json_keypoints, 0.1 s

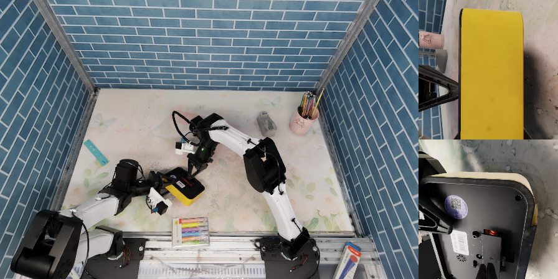R 249 50 76, -55 47 -69, 52 -46 -72, 0. L 216 121 63, 28 -83 -48, -44 34 -83, 41. Camera -98 -5 909, 52 -2 -85, 0 -100 2
{"right": {"points": [315.7, -6.4, 159.2, 244.0, 54.1, 83.7, 254.4, 45.0, 69.2]}, "left": {"points": [182.6, 220.3, 121.0, 203.0, 131.1, 37.7, 229.4, 110.4, 88.4]}}

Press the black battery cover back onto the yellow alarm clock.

{"right": {"points": [310.9, -2.1, 149.4, 238.2, 57.5, 74.1, 248.4, 48.2, 59.6]}, "left": {"points": [182.7, 220.3, 121.1, 212.0, 124.1, 54.8, 220.7, 117.4, 71.5]}}
